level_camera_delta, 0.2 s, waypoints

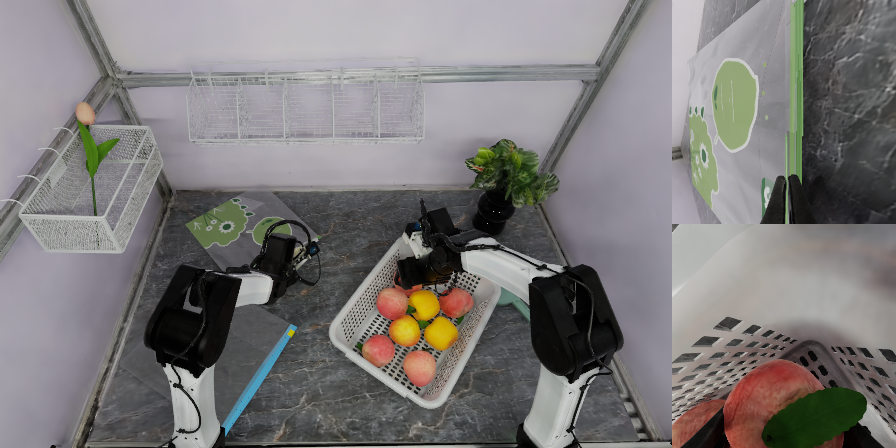R 180 817 509, -32 91 27, 93 23 30, 70. L -158 850 577, -13 68 72, 48 68 -56, 1. Camera 872, 0 77 64, 100 0 0

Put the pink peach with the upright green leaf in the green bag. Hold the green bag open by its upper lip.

R511429484499499500487 L508431505504500500499
